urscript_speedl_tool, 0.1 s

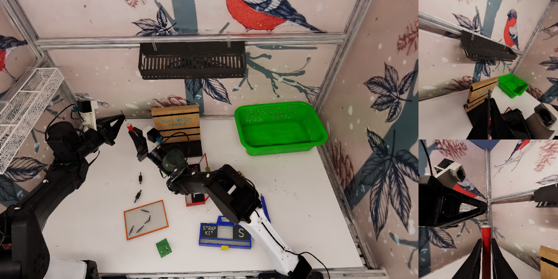R -266 617 541, -72 -42 55, 59 3 80, 13. L -295 556 549, 58 1 81, 78 -30 -55, 4. Camera 876, -1 77 63, 100 1 0

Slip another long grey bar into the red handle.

speedl(in_tool([0.000, 0.000, 0.000, 0.00, 0.00, 0.00]), a=5) # right
rq_move(255) # right
speedl(in_tool([-0.011, 0.003, 0.001, -0.01, 0.00, -0.03]), a=5) # left
rq_move(255) # left
